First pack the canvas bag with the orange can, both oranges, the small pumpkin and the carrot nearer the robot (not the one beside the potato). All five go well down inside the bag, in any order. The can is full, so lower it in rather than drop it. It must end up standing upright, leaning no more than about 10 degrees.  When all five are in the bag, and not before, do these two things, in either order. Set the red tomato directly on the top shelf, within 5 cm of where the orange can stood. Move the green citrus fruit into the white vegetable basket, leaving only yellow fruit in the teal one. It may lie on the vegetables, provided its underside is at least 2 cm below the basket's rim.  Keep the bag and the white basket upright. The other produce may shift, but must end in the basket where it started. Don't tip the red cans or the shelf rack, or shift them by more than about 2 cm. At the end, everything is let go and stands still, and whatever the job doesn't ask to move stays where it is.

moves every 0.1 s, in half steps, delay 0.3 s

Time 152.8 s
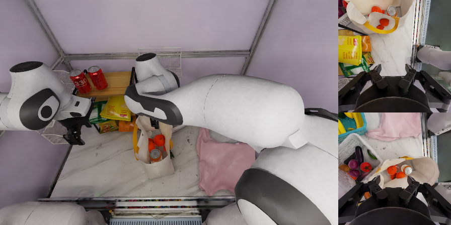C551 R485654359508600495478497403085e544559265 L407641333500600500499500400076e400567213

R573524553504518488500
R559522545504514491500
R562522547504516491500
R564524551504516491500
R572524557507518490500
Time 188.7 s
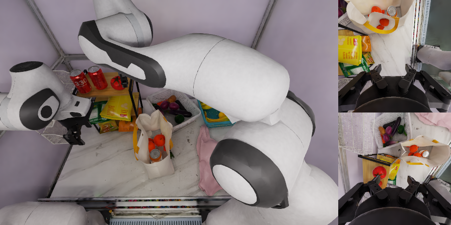C551 R448605379484597518525521406085e537563280 L407641333500600500499500400076e400567213

R526512485
R522512487
R522514487
R521512488
R522514487
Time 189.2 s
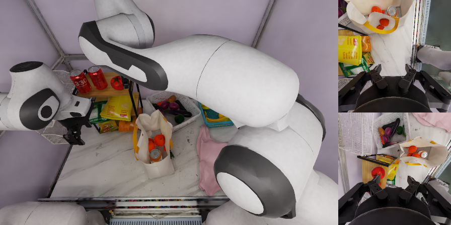C551 R449605377484597518525521406085e538562277 L407641333500600500499500400076e400567213

R517514488
R510516490
R505514494
R498510499
R498504503
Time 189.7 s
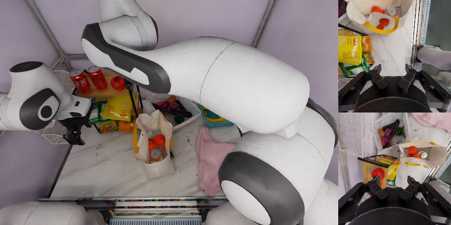C551 R452605376484597519524523406085e539561274 L407641333500600500499500400076e400567213

R496500505
R496498505
R495498504
R495498504
R496498502
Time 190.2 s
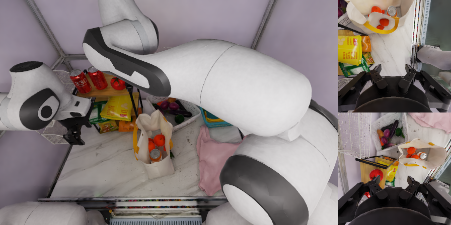C551 R453606376485597519524522406085e539560272 L407641333500600500499500400076e400567213

R496498502
R496498502
R496498502
R496498502
R496498502
R496498502
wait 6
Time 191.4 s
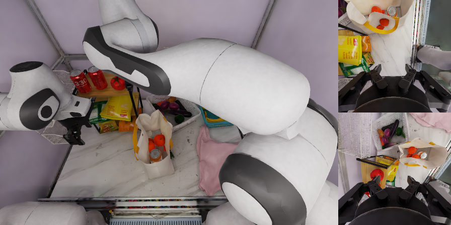C551 R452606376484597519524523406085e539560273 L407641333500600500499500400076e400567213

hold
hold
hold
hold
hold
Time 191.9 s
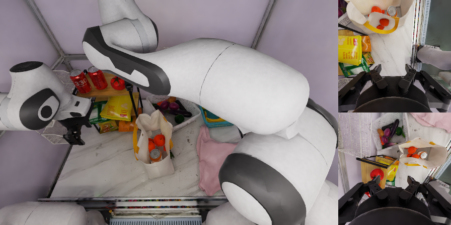C551 R452606376484597519524522406085e539561273 L407641333500600500499500400076e400567213

done
